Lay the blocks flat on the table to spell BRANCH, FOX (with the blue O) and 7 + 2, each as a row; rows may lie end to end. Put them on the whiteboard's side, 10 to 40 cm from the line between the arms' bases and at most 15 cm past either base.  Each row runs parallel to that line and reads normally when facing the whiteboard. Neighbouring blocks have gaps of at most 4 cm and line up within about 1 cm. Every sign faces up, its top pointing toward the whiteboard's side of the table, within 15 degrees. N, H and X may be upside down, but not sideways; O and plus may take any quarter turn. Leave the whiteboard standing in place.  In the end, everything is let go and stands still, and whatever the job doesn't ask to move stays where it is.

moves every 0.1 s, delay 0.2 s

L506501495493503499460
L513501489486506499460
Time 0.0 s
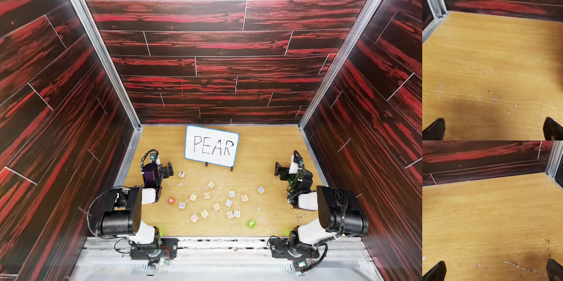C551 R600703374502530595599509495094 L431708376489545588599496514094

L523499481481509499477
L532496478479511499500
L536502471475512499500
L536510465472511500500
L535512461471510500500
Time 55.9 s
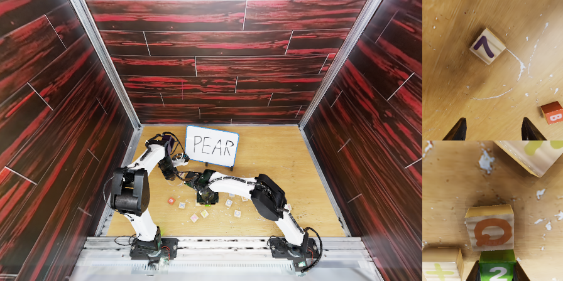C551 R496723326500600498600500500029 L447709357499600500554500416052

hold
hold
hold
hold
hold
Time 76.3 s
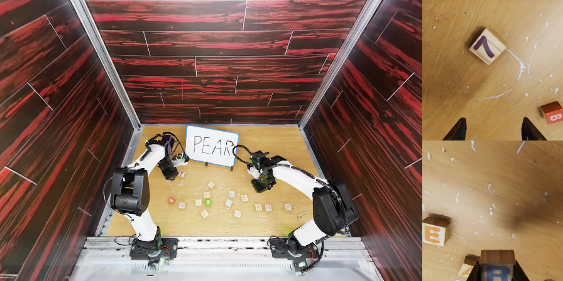C551 R560712337500600500591500542028 L447709357499600500554500416052

R475504465500525499490
R483502478500520500490
R486506486501522500490
R487509489502522500490
R486512488502521500490
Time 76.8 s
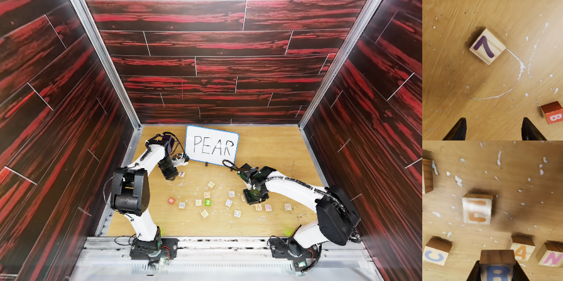C551 R550714324501600497598500521028 L447709357499600500554500416052

R488509492502516500490
R493510499503511500490
R496512502502507500490
R497514501502504500490
R497513502502503499490
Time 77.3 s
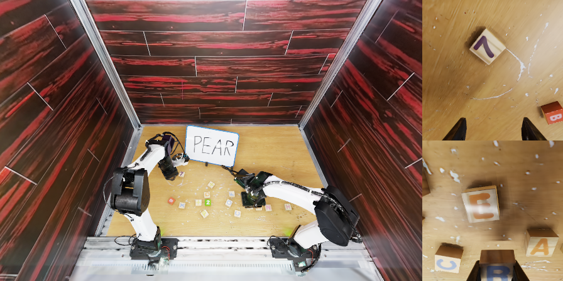C551 R547717320500600497600500503028 L447709357499600500554500416052

R497513502
R497513502
R497513501
R498511501
R497507502
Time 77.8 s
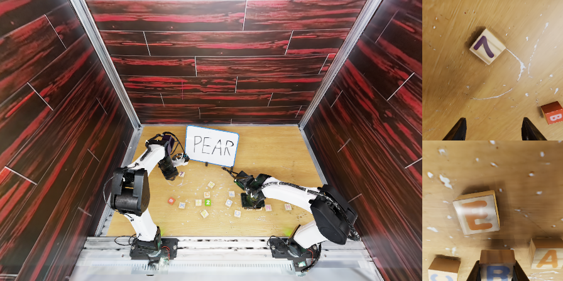C551 R547721320499600498600501500028 L447709357499600500554500416052

R498505502
R498504501
R499504501
R499504500
R500503500
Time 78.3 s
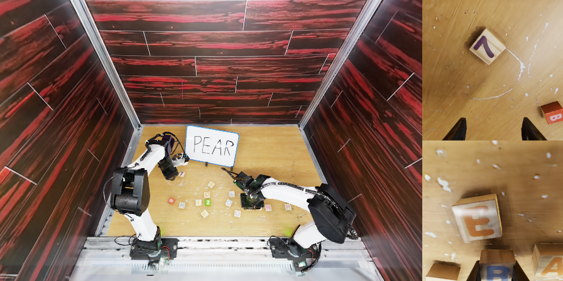C551 R546722321499600498600501500028 L447709357499600500554500416052

R501502501
R502501501
hold
hold
hold
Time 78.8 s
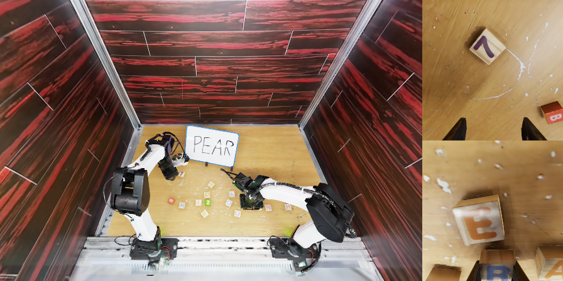C551 R546723321500600499600500499028 L447709357499600500554500416052

hold
hold
R500500500499499500514
R500500500499499500513
R500500500499499500512
hold
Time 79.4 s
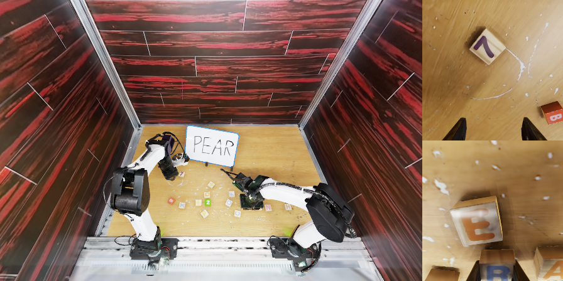C551 R546723321501600499600499499040 L447709357499600500554500416052

hold
hold
R499484500500502501500
R499469500500504501500
R492466498500508501511
R487468495501511502511
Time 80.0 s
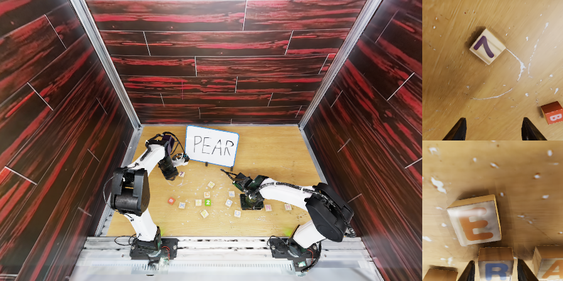C551 R547722320502600498600498500040 L447709357499600500554500416052

R481479487500513501507
R479487483499512500500
R478490485499512500500
R484493491500511500500
R487498493499511500500
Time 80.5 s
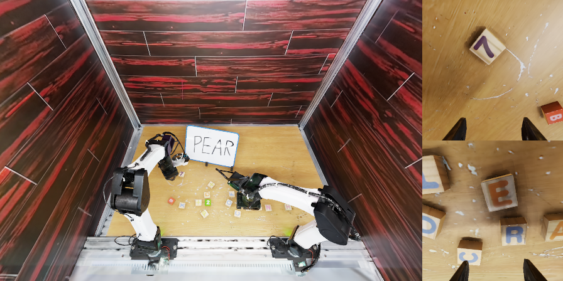C551 R540714318500600499600500491051 L447709357499600500554500416052

R489500493499510500500
R488500494500508500500
R488500495500507501500
R488499496500507502500
R487499498501506502500
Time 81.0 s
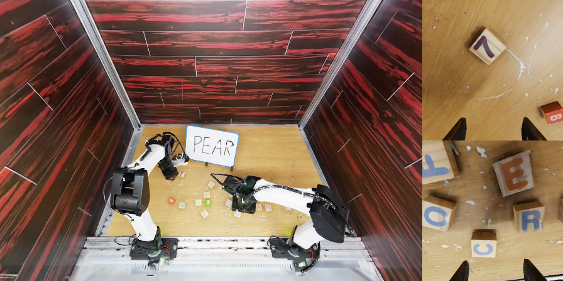C551 R536714314502600498598498483051 L447709357499600500554500416052

R486499498501506502500
R486499499501505502500
R489498500501504502500
R492498501501504503500
R493497502501503503500
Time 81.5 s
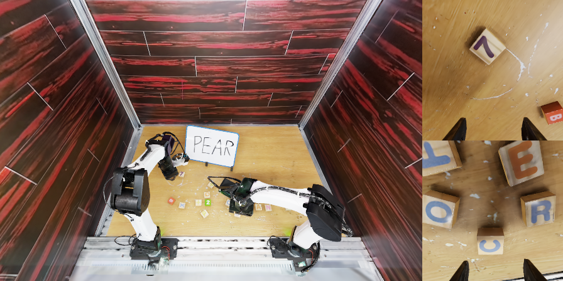C551 R533715313503600498598497479051 L447709357499600500554500416052

R493497502501502503500
R494497501501502502500
R494497501
R495497501
R495497501
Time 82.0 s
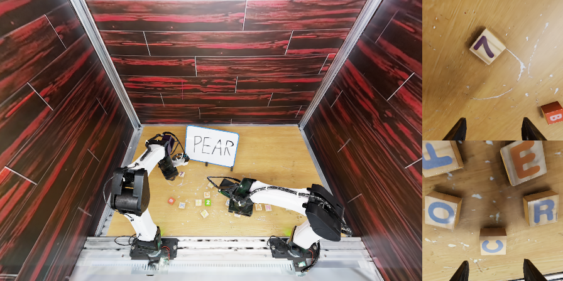C551 R533715313502600498597498477051 L447709357499600500554500416052

R497498500
hold
hold
hold
hold
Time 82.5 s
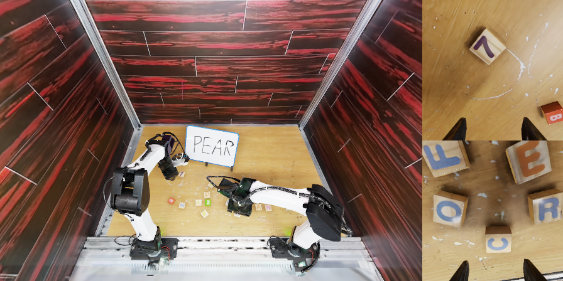C551 R531715313501600499597499476051 L447709357499600500554500416052

R501507500
R502512500
R503517500500499500500
R506519498
R506519498
R505517499
R505516499
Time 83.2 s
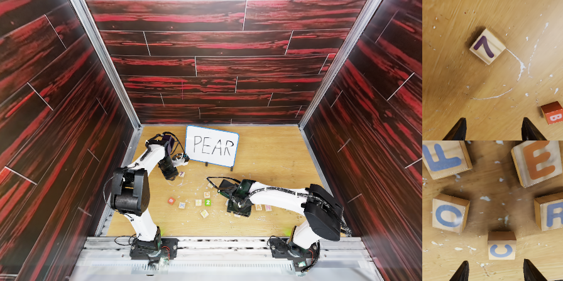C551 R531717314499600500597501476051 L447709357499600500554500416052

R506516498499498498500
R507515498499498498500
R507512498499498498500
R507510498499498498500
R507508498499498498500
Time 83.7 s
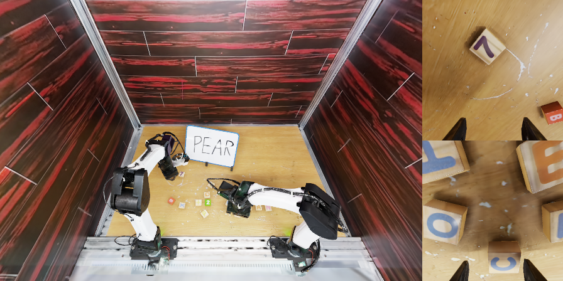C551 R531721314499600500597501476051 L447709357499600500554500416052

R507508497498498498500
R508508497498498497500
R508507497498498497500
R507506497499499497500
R505503498
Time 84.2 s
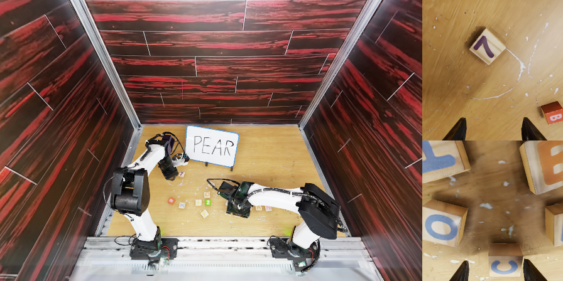C551 R531722313499600500597501477051 L447709357499600500554500416052

R502501500
hold
hold
hold
R500500501500500500460
R501500501500500500460
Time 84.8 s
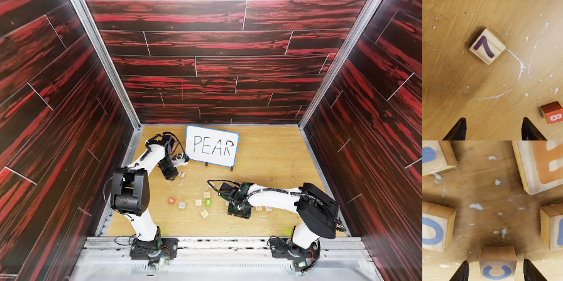C551 R532723313500600499597499478051 L447709357499600500554500416052

R500500501500500500466
R500500501500500500472
R500500501500500500472
R500500501500500500472
R500484500500504500490
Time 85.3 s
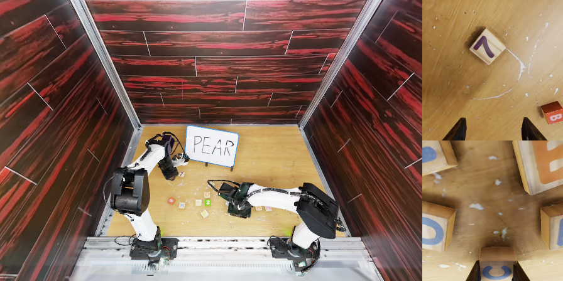C551 R532723313500600499598499478029 L447709357499600500554500416052

R500469500500508500490
R505465502500516500490
R510466503501523501490
R525474503501528501490
R535480503500530500490
R542486503500530500490
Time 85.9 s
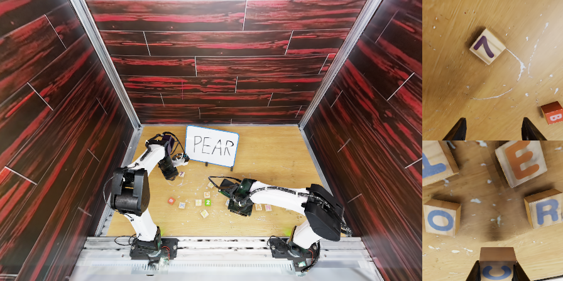C551 R533716314500600499594500466029 L447709357499600500554500416052

R545491502499530499490
R544494501499529499490
R542495502499529499490
R542496501500529500490
R542496502500528500490
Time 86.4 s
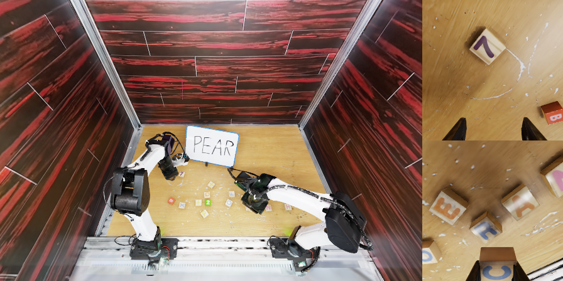C551 R549712317500600499575500434029 L447709357499600500554500416052

R542498501500528500490
R541498501500527500490
R540500501499527500490
R540501501499527500490
R538505501499526500490
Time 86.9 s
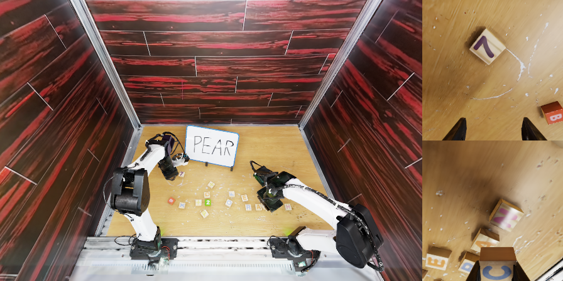C551 R567712320500600500543500410029 L447709357499600500554500416052

R535507500500524500490
R523505499501517501490
R516507502502518501490
R511509504503520501490
R508508503503517501490
